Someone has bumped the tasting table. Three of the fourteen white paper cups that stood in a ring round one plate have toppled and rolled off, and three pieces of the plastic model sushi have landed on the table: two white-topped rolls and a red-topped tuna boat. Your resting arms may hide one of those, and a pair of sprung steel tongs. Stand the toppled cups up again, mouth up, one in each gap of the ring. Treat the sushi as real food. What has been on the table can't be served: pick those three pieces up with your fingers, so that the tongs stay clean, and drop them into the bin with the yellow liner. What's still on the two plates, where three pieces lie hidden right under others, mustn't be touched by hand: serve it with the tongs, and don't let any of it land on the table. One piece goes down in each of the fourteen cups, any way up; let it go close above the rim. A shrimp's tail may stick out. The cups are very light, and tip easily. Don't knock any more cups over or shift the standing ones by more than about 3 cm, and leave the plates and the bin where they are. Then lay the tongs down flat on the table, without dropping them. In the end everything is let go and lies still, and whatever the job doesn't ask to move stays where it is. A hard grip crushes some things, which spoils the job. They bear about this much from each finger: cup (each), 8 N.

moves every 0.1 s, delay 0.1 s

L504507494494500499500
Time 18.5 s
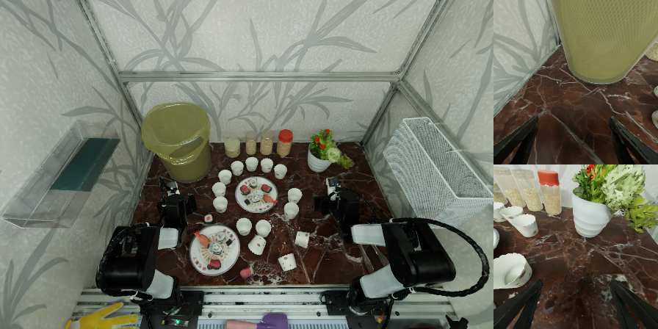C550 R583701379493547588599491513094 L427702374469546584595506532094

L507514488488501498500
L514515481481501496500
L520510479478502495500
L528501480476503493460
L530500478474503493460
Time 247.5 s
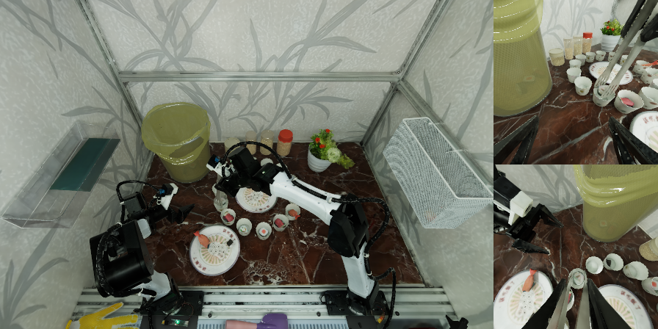C550 R474670370432567531542501591030 L441691367565530570573500432094

R501486495
R500492495
R499500496
R499505498499499499514
R500506500499500499505
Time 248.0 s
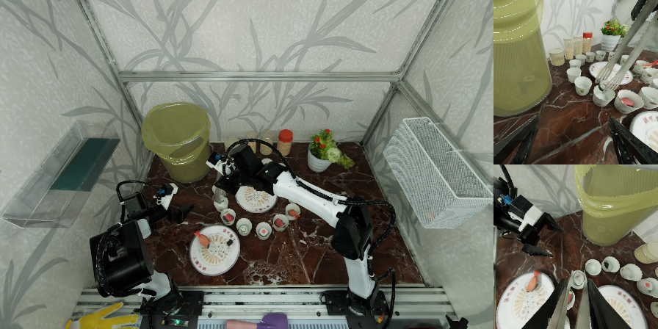C550 R474665369430564532542500591035 L441691367565530570573500432094

R501506500
R501506500499500499495
R501505500
R500503501
R500502501
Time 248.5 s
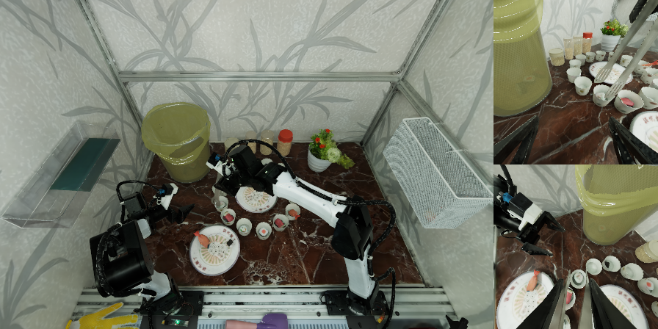C550 R474665368431564532542500591036 L441691367565530570573500432094

R500502501
R500502501
R502497499499500499500
R503492497498499498500
R503486494498497498500
R501480492499495498500
R501484483500489499500
R502490474500483499500
R506499462500477498500
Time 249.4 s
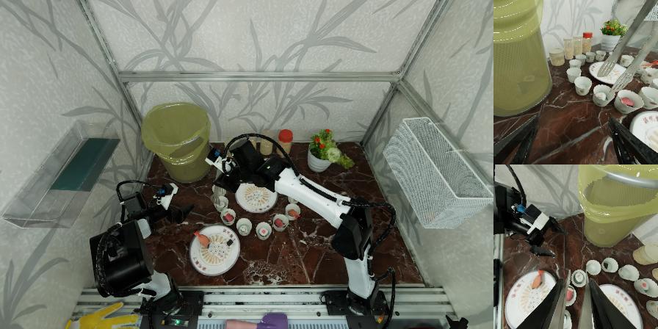C550 R474660366429565528537500593036 L441691367565530570573500432094

R511499453500472498500
R514497447501470498500
R515494446501469499500
R515496445501469499500
R516499444500468498500
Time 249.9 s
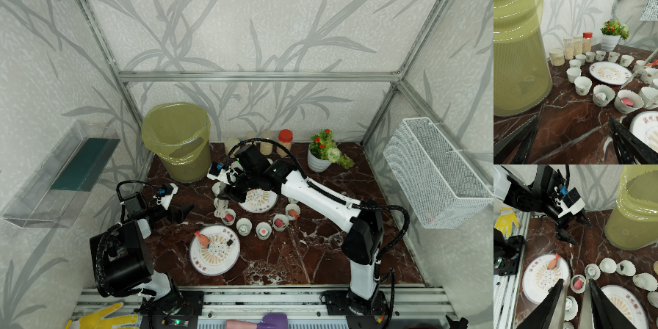C550 R478660351426567507508499600036 L441691367565530570573500432094

R516501443499469498500
R516501442499469498500
R515501446498472498500
R513500452498474499500
R509503464499480500500
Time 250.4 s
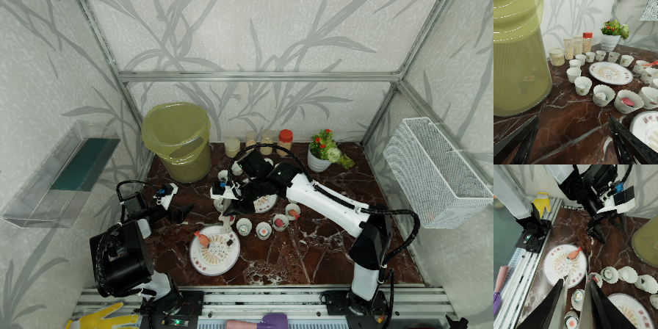C550 R482661336429569484477499597036 L441691367565530570573500432094

R506506472499485501500
R504512480499490502500
R502516484499493503500
R502516487498495503500
R502514488498495502500
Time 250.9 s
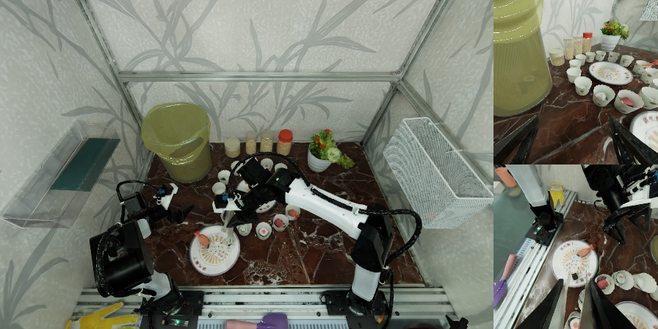C550 R484669331432570478469501595036 L441691367565530570573500432094

R500504489498496503500
R499497490499496503500
R499493491499496504500
R500491490499496503500
R501492490498496503500
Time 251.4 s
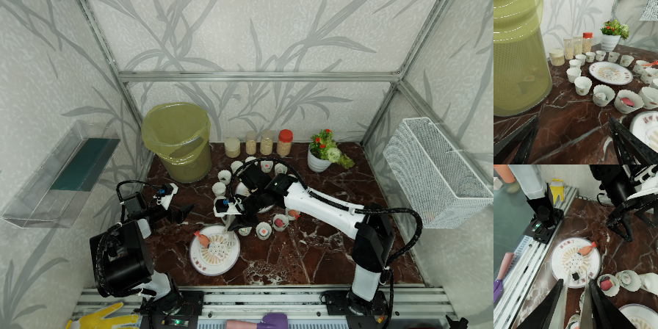C550 R484672331432570478469500595036 L441691367565530570573500432094

R501493490498496502500
R501494491498496502500
R501497493499497501500
R502500495
R502501497
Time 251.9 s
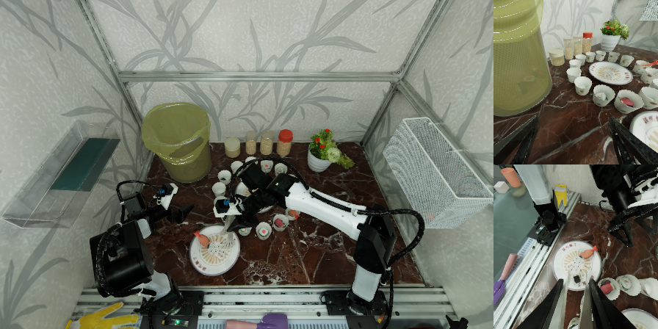C550 R483670329431568475466500594036 L441691367565530570573500432094

R502502498
R502502500
R501502500
hold
hold
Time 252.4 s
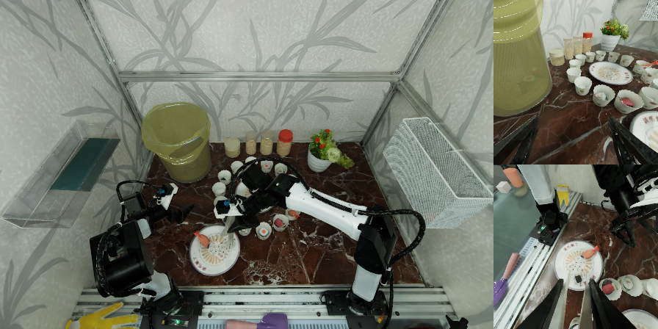C550 R484670328431568474465501594036 L441691367565530570573500432094

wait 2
R501502499499496499500
R502504497499492499500
R500503498499489500500
R496504502500488501500
R494511505499491500500
R494516507499496500500
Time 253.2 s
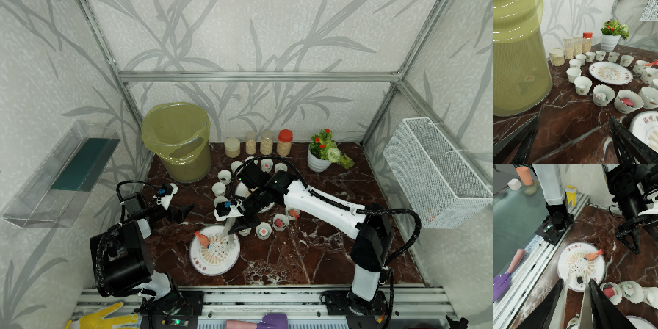C550 R483669326434567467455499589036 L441691367565530570573500432094

R496518508
R496517508
R497520507
R498522507498501498500
R498519507
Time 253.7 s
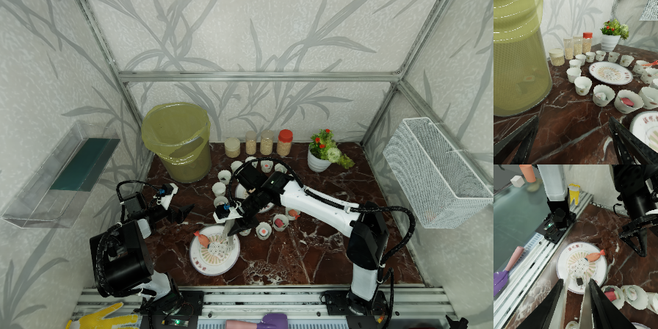C550 R484672326435568466453500588036 L441691367565530570573500432094

R497514508
R497513508
R498513508
R498513508498501499495
R498513508498501499495
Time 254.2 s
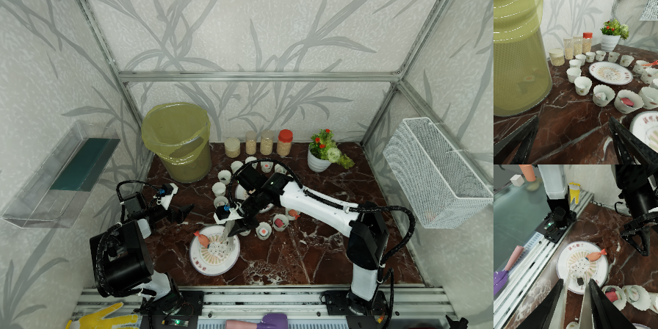C550 R483673326435568466453500588035 L441691367565530570573500432094

R498512507499500499494
R499508504499500500494
R499502501500500500494
R499498500500500501494
R500497500500500501494
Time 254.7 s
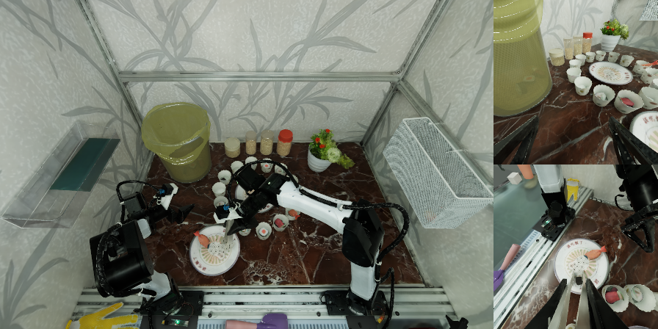C550 R483677328435568465454501589026 L441691367565530570573500432094

R500498500500500500495
R500498500500500500495
hold
R500499500500500500507
hold
R502492498499500499500
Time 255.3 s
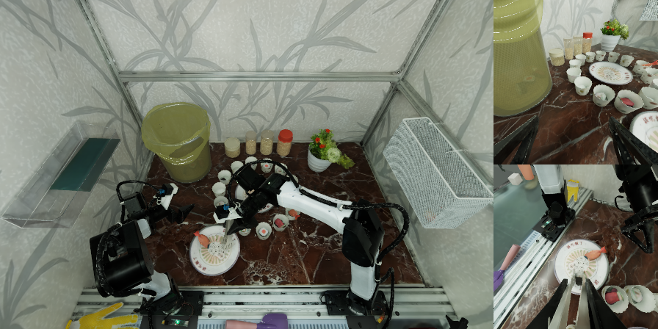C550 R483676328435568465454501589026 L441691367565530570573500432094

R504486497
R506476496498500497500
R506469496498500496500
R503464500498501497500
R501468504499502498500
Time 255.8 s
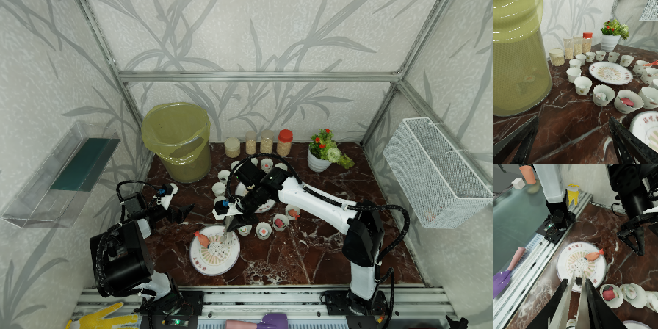C550 R483666328434567466454500589026 L441691367565530570573500432094

R498481513499507499500
R495490521499512500500
R492496533498519500500
R488495544499524502500
R486496554500528502500
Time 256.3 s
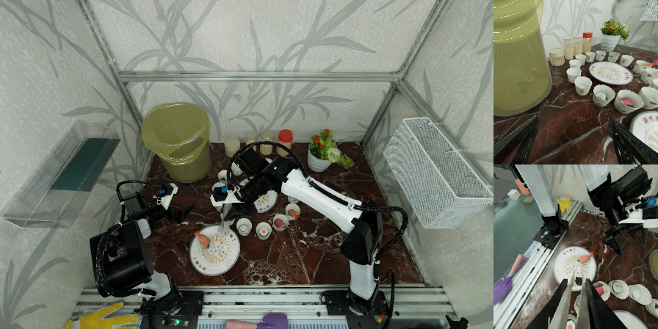C550 R481659335429565473465501594026 L441691367565530570573500432094

R485498560501530502500
R485500562501531502500
R485498564501532503500
R486494564502533504500
R486491565503533504500
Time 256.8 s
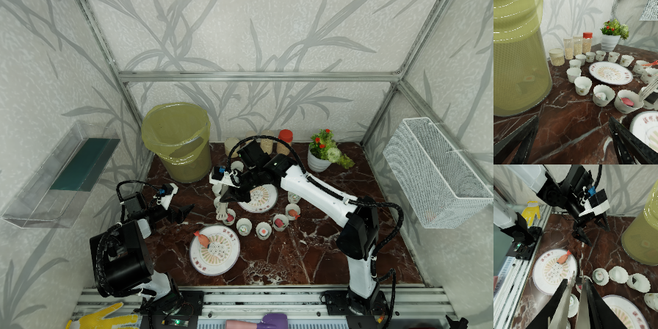C550 R478661354424565496497503600026 L441691367565530570573500432094

R487490565503533504500
R488491566503533504500
R490492564503533504500
R491492562503532504500
R492492554503528504500
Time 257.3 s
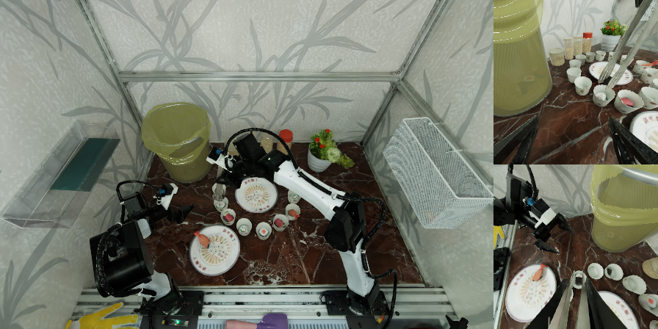C550 R473661373426564522530503595026 L441691367565530570573500432094

R493491548504524505500
R495494537505518505500
R495496529506513505500
R497502521505509504500
R498508516504507502500
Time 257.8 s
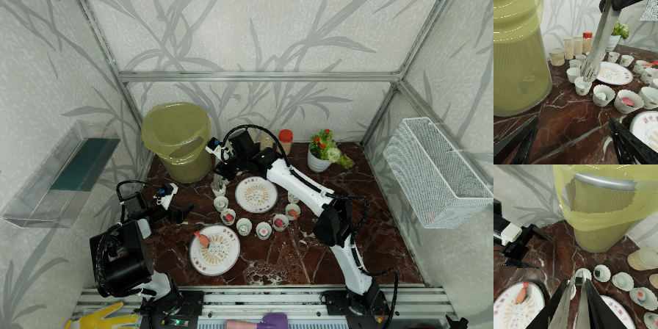C550 R471662383429562534544502590026 L441691367565530570573500432094

R500509513503506501500
R500503513503506501500
R499496513505506502500
R499494513505506503500
R500495513505506503500
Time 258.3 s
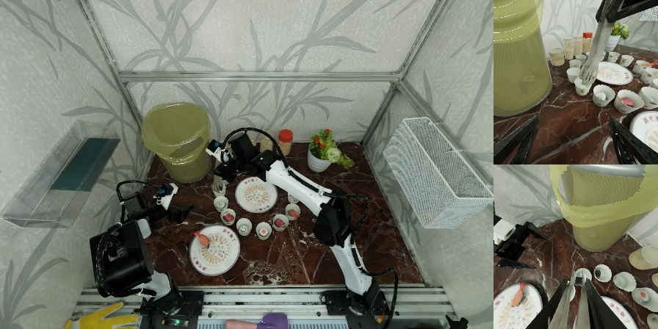C550 R471665383430563533545503589026 L441691367565530570573500432094

R500496512504506502500
R500494510504505502500
R500492507503503502500
R500494504
R500496501
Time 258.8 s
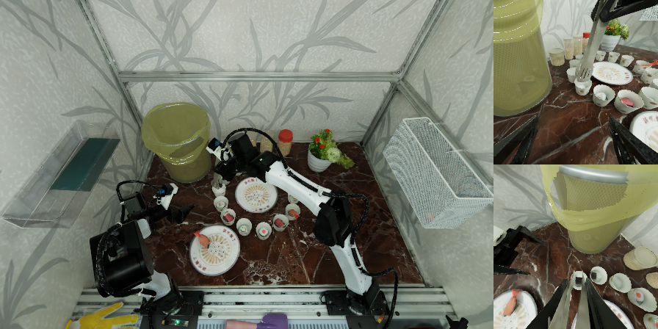C550 R471665386430560539549500587026 L441691367565530570573500432094

R500498500
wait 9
R499501500
R499505501
R499505501
R498505501
R498505500
R498505500
R498505500500499500514
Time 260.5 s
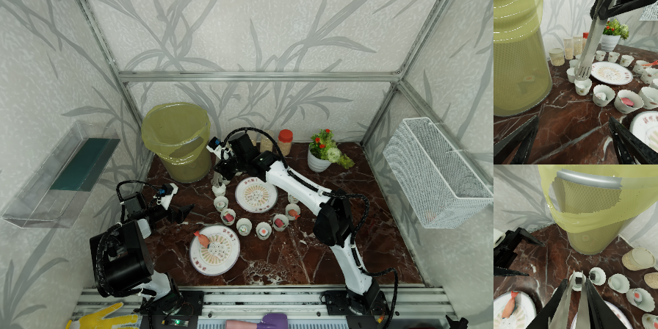C550 R471664386430560540549500587026 L441691367565530570573500432094

R498505500500499500505
R498505500
R498506500500500500495
R499506500
R499507499
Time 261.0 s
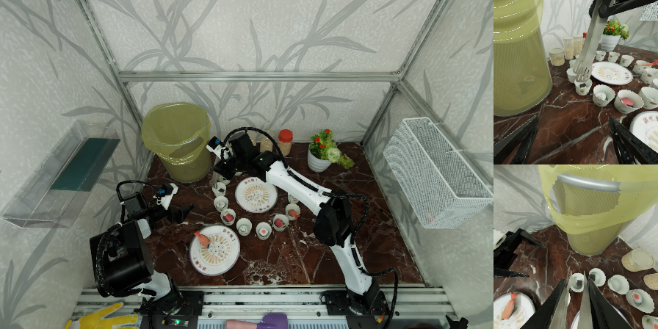C550 R470664387430559540549500587032 L441691367565530570573500432094

R500507499
R500505499
R500503499
R501497497498500498500
R502491495497499497500
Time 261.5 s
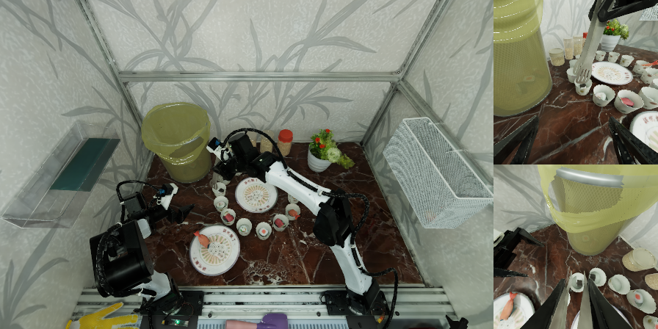C550 R471665387430559540549500587032 L441691367565530570573500432094

R502483490497500497495
R503477484498500498495
R507481469498501497495
R511484458498502497500
R512484439498503495500
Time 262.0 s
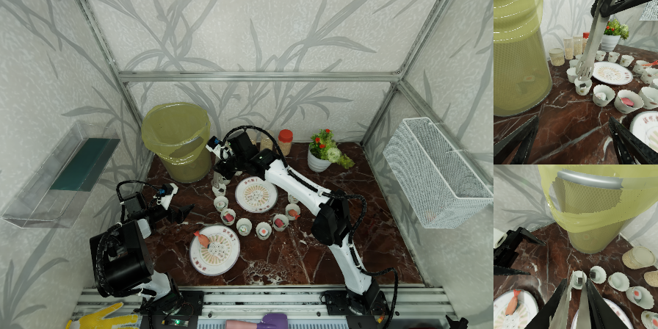C550 R472667382434565537550502587026 L441691367565530570573500432094

R510475430499503496500
R503470429500504496509
R500475431499505495509
R494484435497505493506
R492494437495506490500
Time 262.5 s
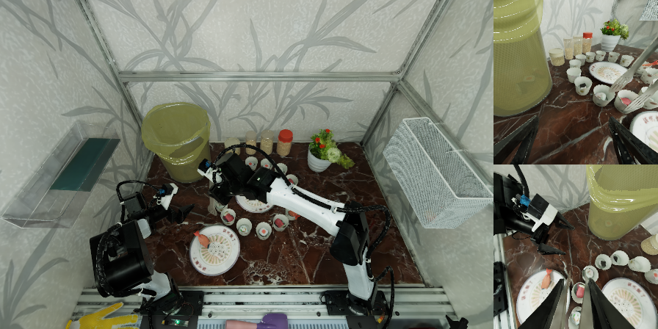C550 R468663353437571533547501588035 L441691367565530570573500432094

R487495444496506490500
R481492451497506491500
R481502465497505491500
R485513474497504490500
R495520486497503489500
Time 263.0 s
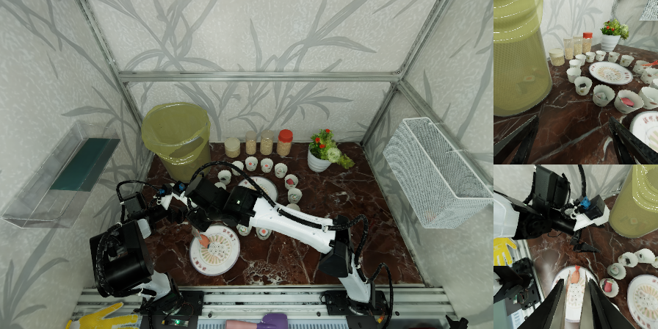C550 R455661332441575529546502589035 L441691367565530570573500432094

R501521493497502489500
R502515501498502491500
R500509504499503494500
R502503503499502495500
R507501501500502496500
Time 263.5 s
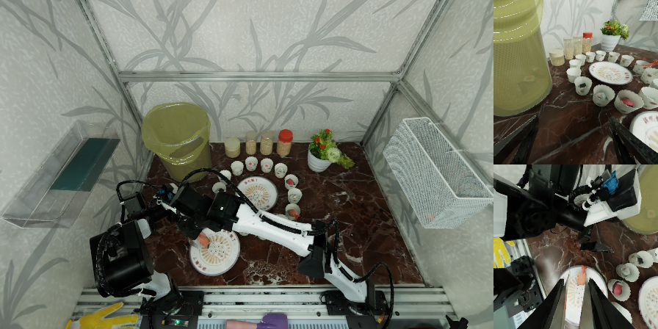C550 R450668331446580526546501589035 L441691367565530570573500432094

R510499500500502496500
R511499500500502496500
R510495500500502497500
R510494501500502498500
R508494501
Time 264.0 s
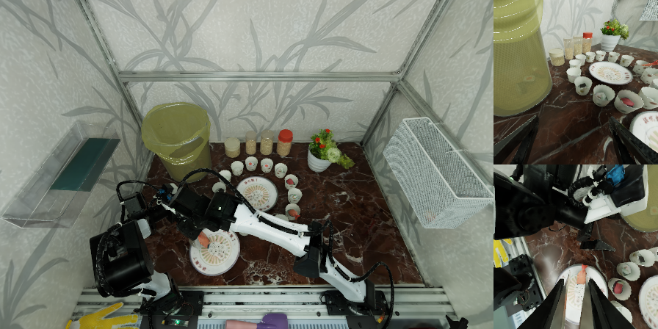C550 R451669331448582526546501589035 L441691367565530570573500432094

R506497502
R505496502
R503496502
R502495501
R501494501
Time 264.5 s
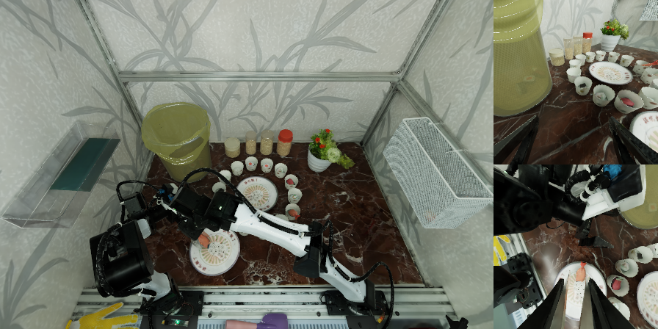C550 R453669331450583526547500588035 L441691367565530570573500432094

R501494501
R501494500
R501495500
R500495500
R499496500
R498497501
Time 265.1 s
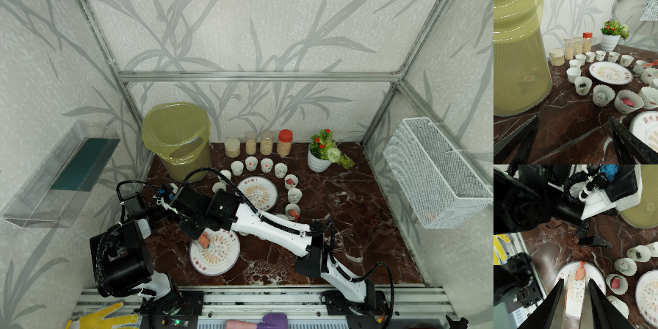C550 R453669331450583527547500588035 L441691367565530570573500432094

R498497501
R498497501
R498498500
R498499500
hold
hold
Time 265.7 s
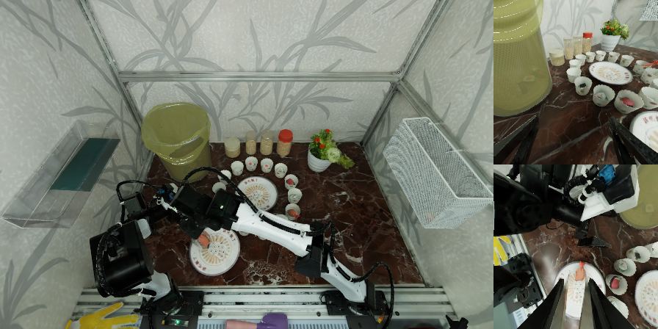C550 R453668331450582527547500588035 L441691367565530570573500432094

R499501502500503500500
R499503504500505500500
R499505505500506500500
R499513505500505497500
R499516503499504497500
R498517502499502496500
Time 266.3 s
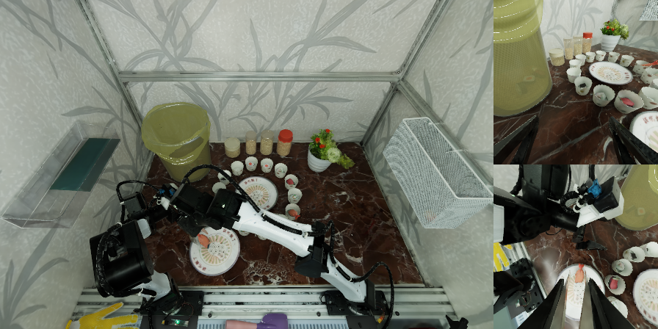C550 R453663333447579531552501585035 L441691367565530570573500432094

R499523500498501494500
R499523500499501494500
R498528500499501495500
R497532501499500495500
R497528500499500497500
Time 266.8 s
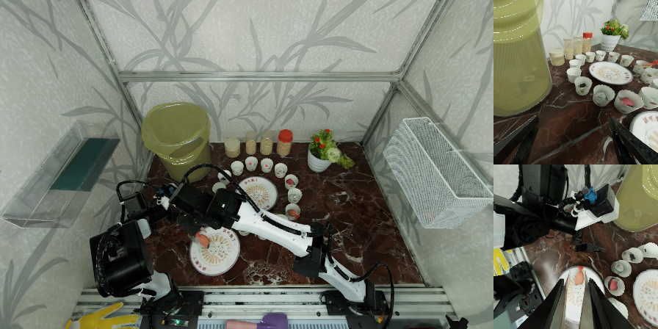C550 R453670333452582531553500585035 L441691367565530570573500432094

R495507500
R495496500502500505500
R496492500502500506500
R498493499502500505500
R500498498501500503500
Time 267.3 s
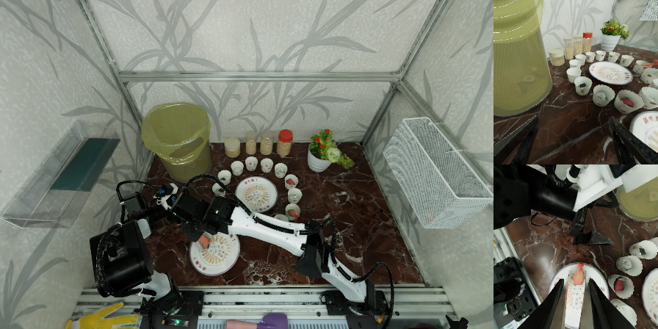C550 R453677333453583530553499585035 L441691367565530570573500432094

R499496499
R499495499
R499495498
R499495498
R500495498500499501495
R500495498500499501495
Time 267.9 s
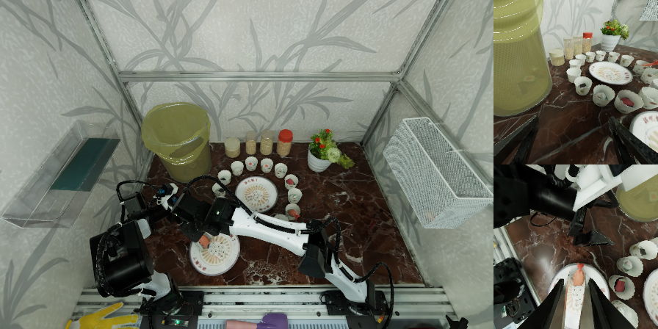C550 R453677333453583530553499585034 L441691367565530570573500432094

R500496498500499501494
R500496498500499501494
R500496498500499501494
R499496498500499501494
R499497499500499501495
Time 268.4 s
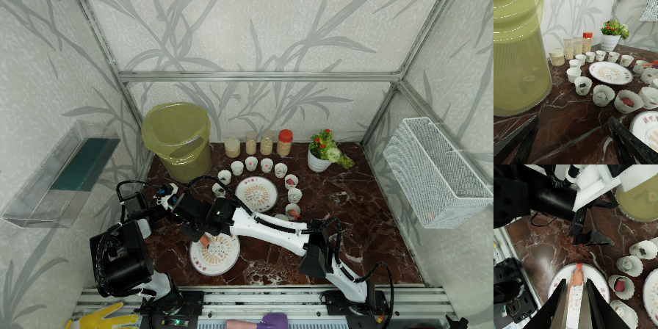C550 R453677333452582531553499585029 L441691367565530570573500432094

R499498499500499501495
R499499499500500500507
hold
R501492498
R503485499
